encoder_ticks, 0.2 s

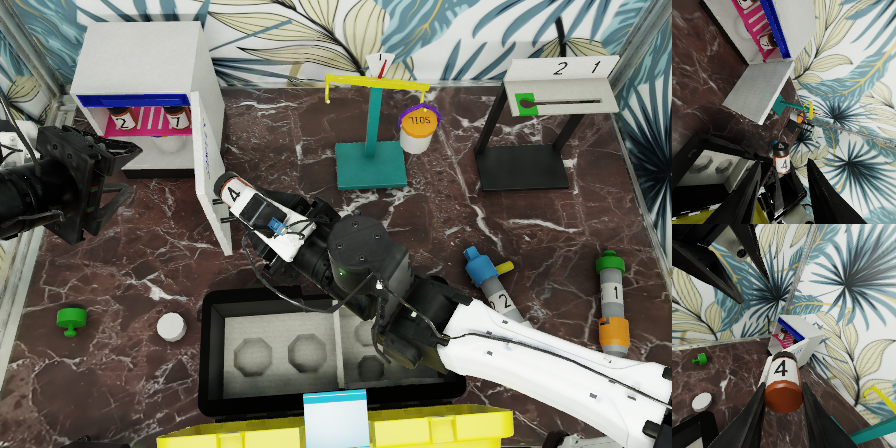R joints 56 87 62 19 7 -19, 297 93 300, 65 75 -12, 74 -59 32, 36. L joints -3 72 95 -65 21 -69, 311 226 362, 66 -40 -64, 52 -38 77, 47. Camera -3 -2 843, 45 0 -89, -1 -100 0
2687,3040,2749,2267,2127,1829,36,2009,2868,3134,1308,2290,1261,47

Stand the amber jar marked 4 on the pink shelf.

2688,3095,2795,2373,2090,1718,25,2003,2865,3135,1309,2296,1258,46
